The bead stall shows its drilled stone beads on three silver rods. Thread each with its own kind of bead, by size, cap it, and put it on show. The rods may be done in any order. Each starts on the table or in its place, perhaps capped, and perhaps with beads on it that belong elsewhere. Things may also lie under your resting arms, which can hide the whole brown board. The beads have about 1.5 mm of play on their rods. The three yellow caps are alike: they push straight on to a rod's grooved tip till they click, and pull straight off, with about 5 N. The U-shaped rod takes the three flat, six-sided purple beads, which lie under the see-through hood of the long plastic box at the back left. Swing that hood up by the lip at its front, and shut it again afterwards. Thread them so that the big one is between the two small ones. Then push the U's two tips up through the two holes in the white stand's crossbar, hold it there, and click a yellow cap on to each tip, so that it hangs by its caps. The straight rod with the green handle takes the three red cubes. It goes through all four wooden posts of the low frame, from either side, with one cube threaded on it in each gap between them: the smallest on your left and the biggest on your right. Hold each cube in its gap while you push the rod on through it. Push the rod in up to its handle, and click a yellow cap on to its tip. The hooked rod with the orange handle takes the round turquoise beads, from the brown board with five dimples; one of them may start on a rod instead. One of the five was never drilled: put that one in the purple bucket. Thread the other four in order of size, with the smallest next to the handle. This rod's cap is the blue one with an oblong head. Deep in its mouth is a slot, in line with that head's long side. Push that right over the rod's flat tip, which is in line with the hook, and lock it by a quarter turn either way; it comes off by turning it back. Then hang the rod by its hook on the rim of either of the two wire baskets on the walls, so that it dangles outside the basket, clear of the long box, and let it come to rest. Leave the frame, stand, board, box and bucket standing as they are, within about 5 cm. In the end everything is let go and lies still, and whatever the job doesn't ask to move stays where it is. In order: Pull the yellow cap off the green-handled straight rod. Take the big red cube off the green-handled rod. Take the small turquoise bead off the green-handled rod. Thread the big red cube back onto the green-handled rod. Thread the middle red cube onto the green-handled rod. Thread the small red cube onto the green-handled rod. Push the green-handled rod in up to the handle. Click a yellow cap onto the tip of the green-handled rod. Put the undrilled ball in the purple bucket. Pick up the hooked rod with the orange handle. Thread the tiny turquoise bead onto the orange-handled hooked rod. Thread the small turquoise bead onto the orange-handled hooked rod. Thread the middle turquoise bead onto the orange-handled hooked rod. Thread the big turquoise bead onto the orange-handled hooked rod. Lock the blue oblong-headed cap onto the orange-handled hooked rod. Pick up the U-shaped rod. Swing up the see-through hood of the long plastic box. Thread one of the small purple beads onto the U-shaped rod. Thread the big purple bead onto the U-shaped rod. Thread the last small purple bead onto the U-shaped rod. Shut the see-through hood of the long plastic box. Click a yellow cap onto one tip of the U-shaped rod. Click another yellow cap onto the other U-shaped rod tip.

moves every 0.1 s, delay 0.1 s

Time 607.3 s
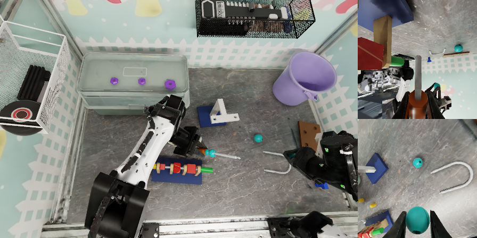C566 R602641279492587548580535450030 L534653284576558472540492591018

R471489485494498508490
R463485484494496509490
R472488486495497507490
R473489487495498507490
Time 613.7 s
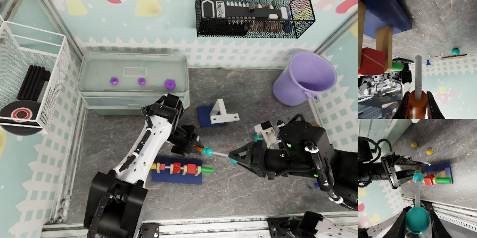C566 R548626275437574523567567469030 L531655286575562474540490591018

R485520510 L511490491496501495490
R488515508499501499517 L514485489495501493490
R490514507499501499517 L516482489494501492490
R491513507500501499515 L517482489494501491490
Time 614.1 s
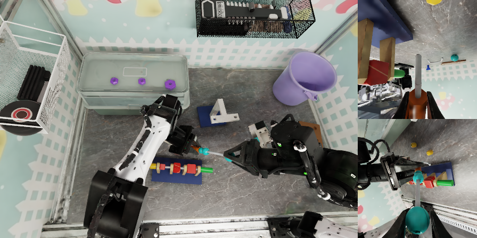C566 R545630276437575523567566468038 L531657286573564474540491591018

R497506503 L508487495497500495490
R500496501 L502491500
R500495500 L498495502
R511485496 L498497502
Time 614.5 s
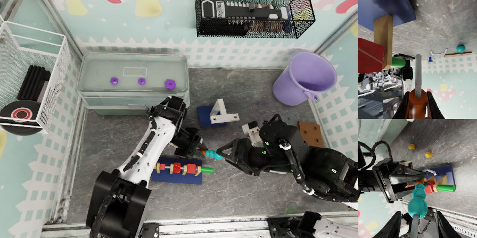C566 R543634278439575523568566467046 L535653283576557470541493591018

R522474492 L497498502
R530463489 L497499502
R534455487 L497499502
R529463491503495499500 L498501501
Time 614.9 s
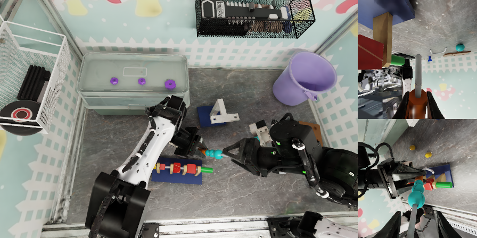C566 R547630277439575524567566466046 L535653283577557471541493591018

R524475494505491496500 L499502501
R521493502509486493500 L499502501
R520503508512482492500 L499503501
R523512514516480492500 L499502501
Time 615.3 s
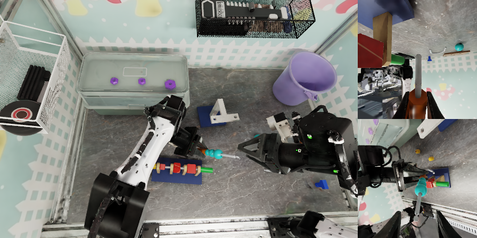C566 R555619278438573528569568476046 L534652284577557471540492591018

R525518516517478492500 L499502500
R528525515517478492500
R528523515519477494500
R521514511517480497500
